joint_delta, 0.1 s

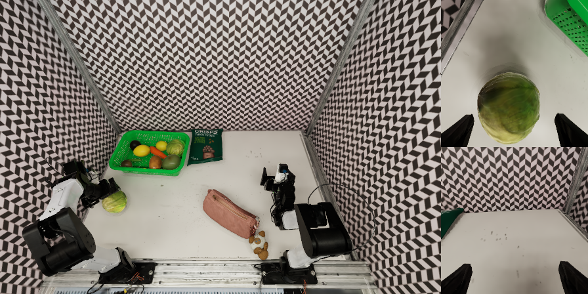R joints 4 88 15 66 6 2, 379 -298 125, 99 -5 -16, -5 -100 -2, 93. L joints 31 84 58 -47 9 -2, 277 443 100, 32 1 -95, 51 -85 16, 92. Camera -110 -61 890, 64 1 -77, 0 -100 -1

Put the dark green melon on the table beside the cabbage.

L422447531485471419496
